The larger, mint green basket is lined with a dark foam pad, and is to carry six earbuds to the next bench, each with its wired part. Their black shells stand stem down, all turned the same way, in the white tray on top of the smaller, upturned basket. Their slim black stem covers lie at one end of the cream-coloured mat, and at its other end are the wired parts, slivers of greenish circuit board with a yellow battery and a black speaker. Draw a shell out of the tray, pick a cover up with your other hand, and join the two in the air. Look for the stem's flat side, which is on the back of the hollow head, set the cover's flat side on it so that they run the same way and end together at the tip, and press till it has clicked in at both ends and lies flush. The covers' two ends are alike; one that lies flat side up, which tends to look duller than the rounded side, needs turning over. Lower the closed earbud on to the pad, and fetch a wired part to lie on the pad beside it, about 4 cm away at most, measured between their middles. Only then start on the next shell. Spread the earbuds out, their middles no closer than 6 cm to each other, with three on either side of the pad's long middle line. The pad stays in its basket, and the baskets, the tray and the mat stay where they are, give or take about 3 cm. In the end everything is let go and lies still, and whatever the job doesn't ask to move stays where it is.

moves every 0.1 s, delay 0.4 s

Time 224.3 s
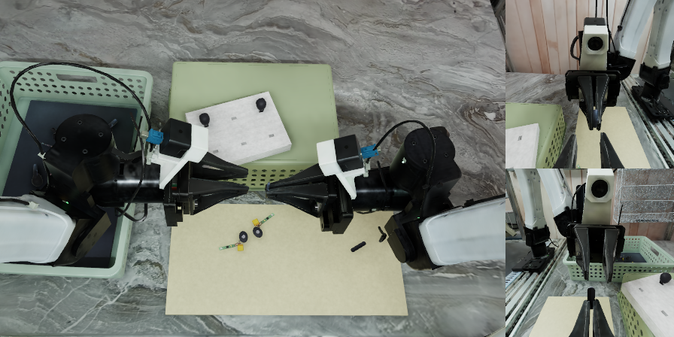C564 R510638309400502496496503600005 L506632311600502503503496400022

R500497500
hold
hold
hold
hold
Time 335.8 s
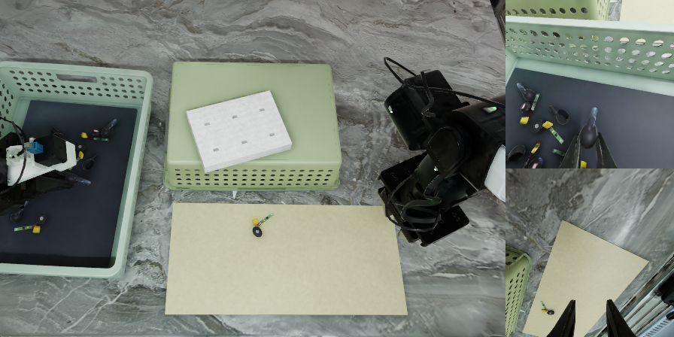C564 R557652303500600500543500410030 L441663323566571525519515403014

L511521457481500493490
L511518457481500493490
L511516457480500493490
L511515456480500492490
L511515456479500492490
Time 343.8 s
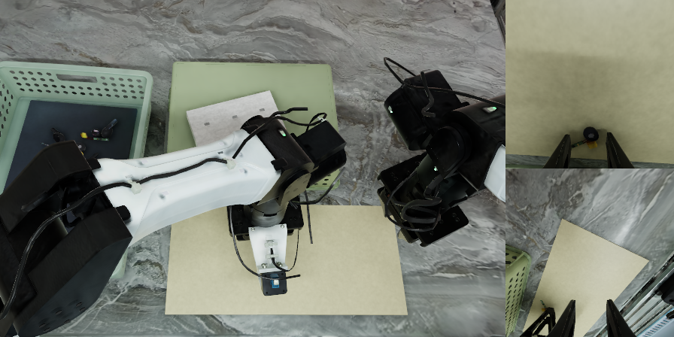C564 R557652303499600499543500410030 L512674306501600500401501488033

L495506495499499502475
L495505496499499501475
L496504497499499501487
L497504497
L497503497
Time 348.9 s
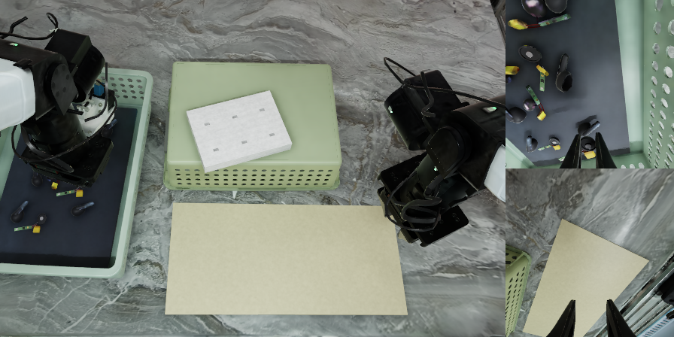C564 R557652303499600499543500410030 L446665323499600496597500474013

L497504505502496500500
L497506505502497500500
L497508505502497500500
L497505505502497500500
L497504506502497500500
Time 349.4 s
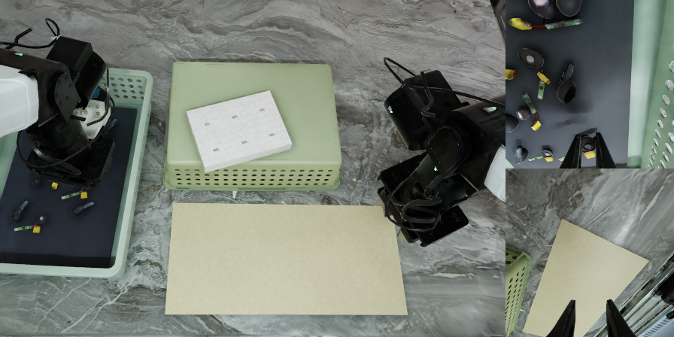C564 R557652303499600499543500410030 L446668324499600498598500481013

L497504507503497500500
L497506506502497500500
L497506505502497500500
L497503506502498500500
L497500506502498500500
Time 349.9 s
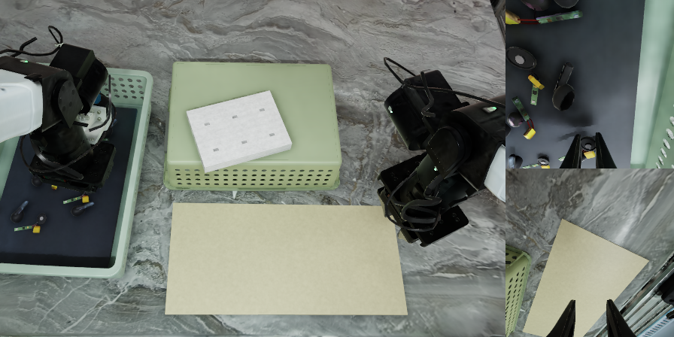C564 R557652303499600499543500410030 L446671324499600497598500482013

L497498506502498500500
L497497505502498500500
L497497505502498500500
L497497505502498500500
L497497505502498500500
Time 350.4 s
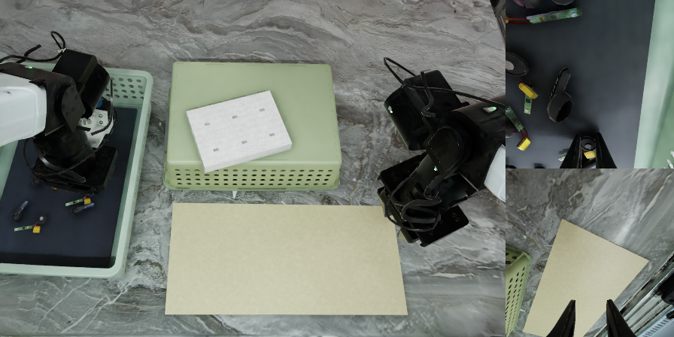C564 R557652303499600499543500410030 L446674324499600497598500482013

L498497504
L499497503
L500497503
L500497502
L500497502
L500497502
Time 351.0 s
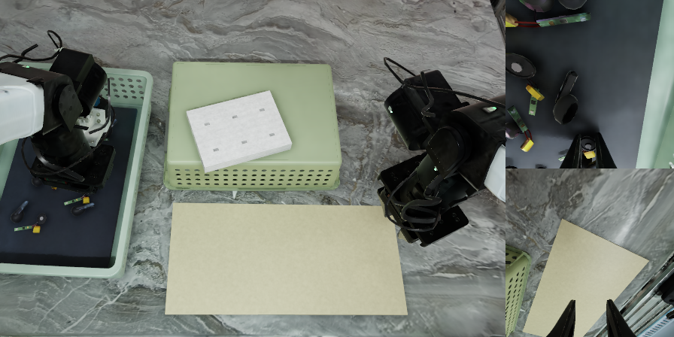C564 R557652303499600499543500410030 L445674325499600498599500483013

L501497502
L501497502
L501497502
L501497502
L501497502
L501498502
L501498502
L501498502
L500499501
L500499501
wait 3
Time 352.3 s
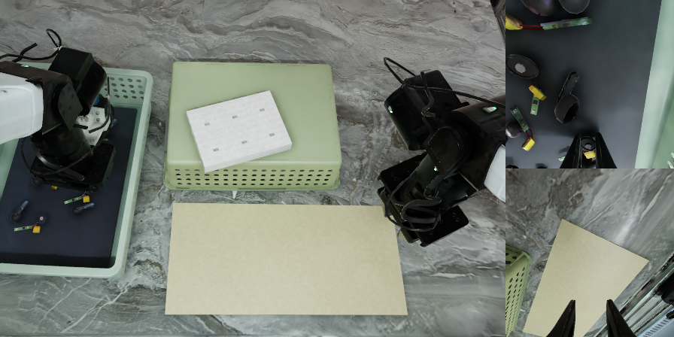C564 R557652303499600499543500410030 L445673325500600499599500484013

L500500500500500500514
L500500500500500500509
L500500500500500500505
hold
hold
hold
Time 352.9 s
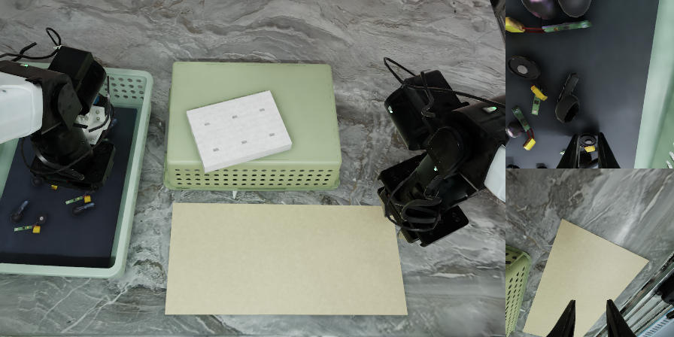C564 R557652303499600499543500410030 L445673325500600499599500484024

hold
L500483500
L500465500
L495446498
L489437492
L484445484495500501500
L482455479493501501500
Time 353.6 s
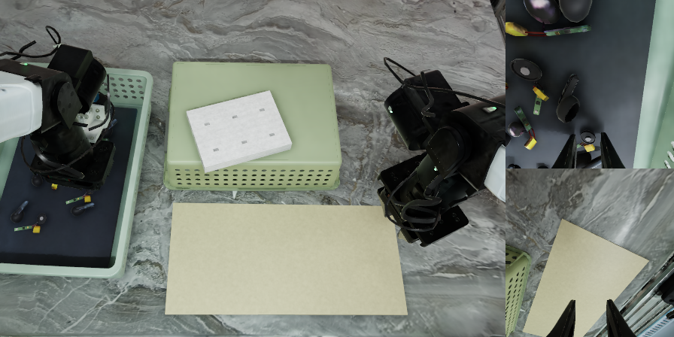C564 R557652303499600499543500410030 L445671326500600500599500484023

L484467478491502502500
L486472480492502502500
L491483484493503501500
L495492487494503501500
L497499489495503501500
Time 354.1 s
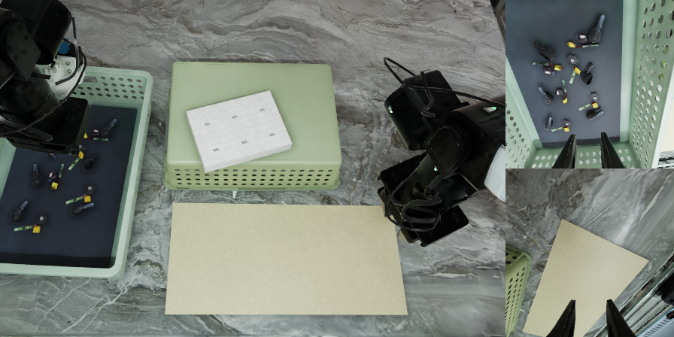C564 R557652303499600499543500410030 L441646328501600505599500487023

L499501492496502501500
L499502495497502501500
L499501496
L500501497
L500501498
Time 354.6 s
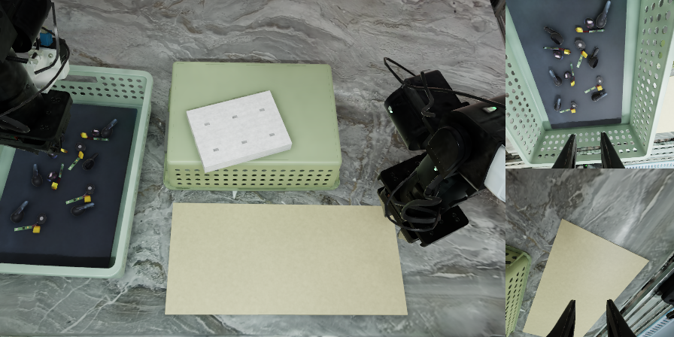C564 R557652303499600499543500410030 L439641325500600502599500486023

hold
hold
hold
hold
hold
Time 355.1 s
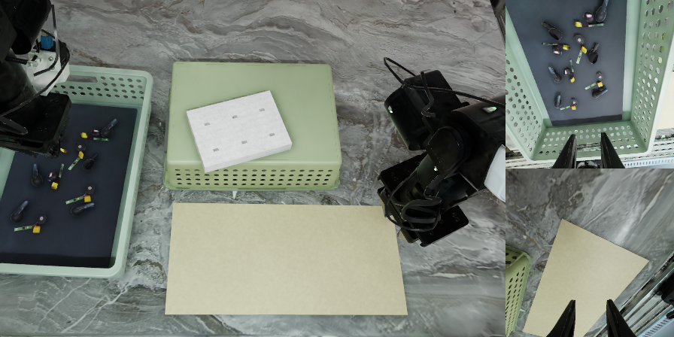C564 R557652303499600499543500410030 L439641324500600500599500485023

hold
hold
hold
hold
hold
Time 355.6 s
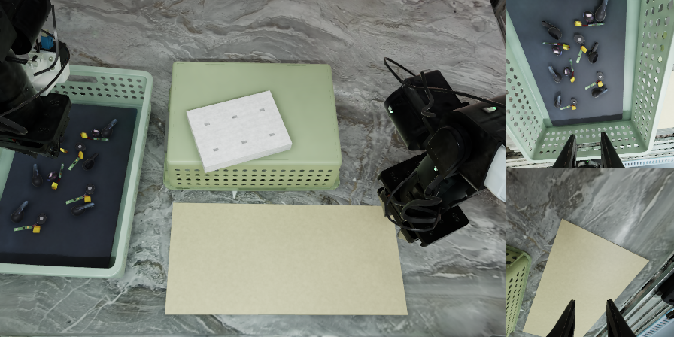C564 R557652303499600499543500410030 L439641324500600500599500484023

hold
hold
hold
hold
hold
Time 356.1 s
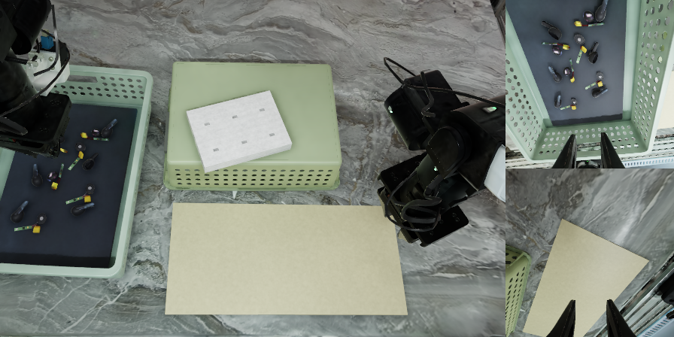C564 R557652303499600499543500410030 L439641324500600500599500484023

hold
hold
hold
hold
hold
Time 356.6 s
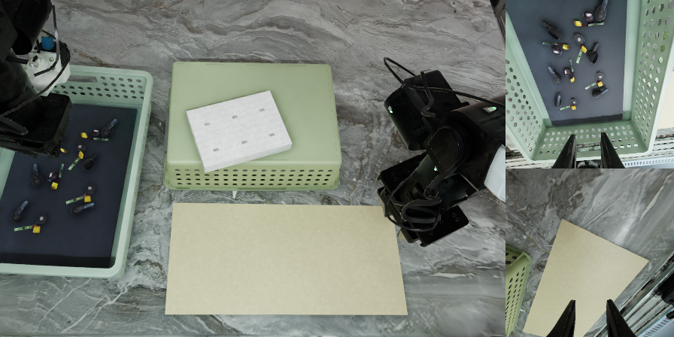C564 R557652303499600499543500410030 L439641324500600499599500484023

done
